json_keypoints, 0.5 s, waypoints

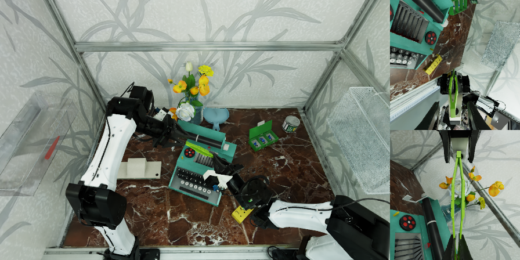R 287 6 238, 81 57 12, 26 -54 80, 7. L 318 117 308, 1 -82 -57, 22 -56 80, 35. Camera -79 74 873, 61 0 -79, 0 -100 0
{"right": {"points": [189.2, -61.7, 223.4, 283.5, 13.7, 227.3, 290.5, -1.1, 249.1]}, "left": {"points": [316.9, 215.0, 377.2, 324.2, 101.2, 330.6, 311.8, 132.0, 286.4]}}

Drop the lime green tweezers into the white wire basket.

{"right": {"points": [163.5, -157.0, 274.6, 274.1, -109.6, 270.7, 279.2, -124.7, 282.8]}, "left": {"points": [334.0, 281.0, 323.8, 364.7, 166.5, 262.7, 359.1, 260.7, 194.3]}}
